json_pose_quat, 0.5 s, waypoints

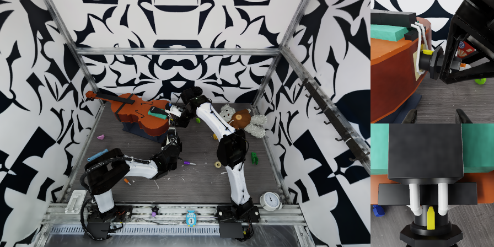R 422 -5 175, 16 48 -86, 93 -36 -3, 24. L 352 18 166, 99 0 -11, 0 -100 -1, 33. Camera -137 -39 897, 61 -1 -79, 0 -100 1
{"right": {"position": [0.422, -0.005, 0.175], "rotation": [0.160, -0.798, -0.542, -0.212], "gripper": 0.024}, "left": {"position": [0.352, 0.018, 0.166], "rotation": [0.003, -0.746, 0.004, -0.666], "gripper": 0.033}}

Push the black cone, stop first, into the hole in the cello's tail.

{"right": {"position": [0.434, 0.022, 0.179], "rotation": [0.164, -0.781, -0.550, -0.244], "gripper": 0.000}, "left": {"position": [0.352, 0.018, 0.167]}}
